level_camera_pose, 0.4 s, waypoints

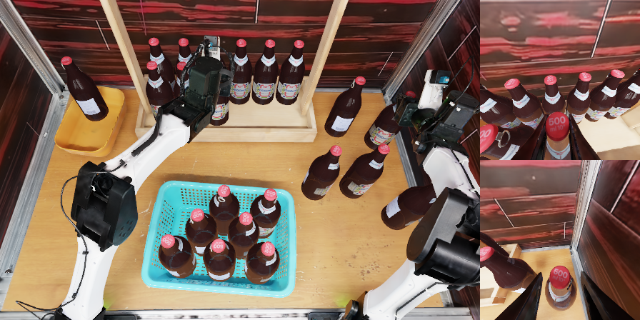R 475 642 545, 7 36 93, 100 1 -8, 56. L -46 617 621, 9 28 96, 99 1 -10, 29. Camera 867, 3 88 48, 100 -3 0
R619661386507536593600501492056 L489654405509528596599501490029

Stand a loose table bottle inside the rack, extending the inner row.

R619662389507534594600500492056 L487657406511525596599500489000
